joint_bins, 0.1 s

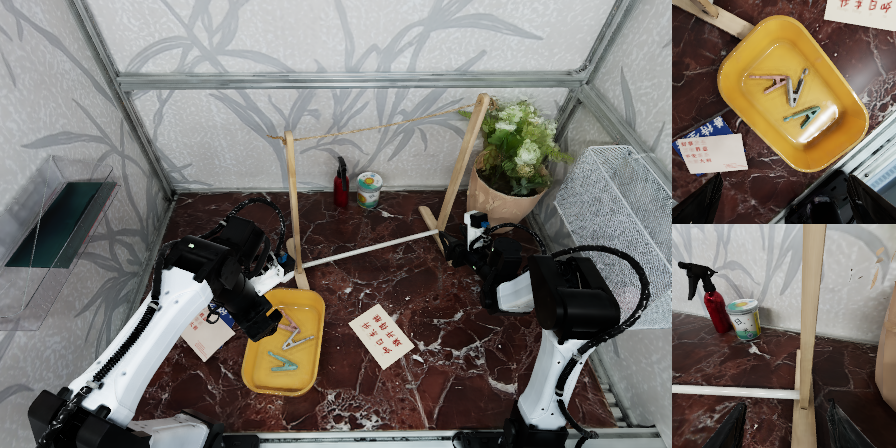R joints -3 116 43 63 -24 -1, 488 -262 106, 92 36 -17, 36 -93 -6, 60. L joints -21 73 73 -78 5 25, 215 204 202, 13 -15 -98, -74 -68 0, 92. Camera -123 50 886, 64 0 -77, -1 -100 0

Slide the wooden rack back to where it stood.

128 129 128 129 128 128 164 128 128 128 128 128 128 254
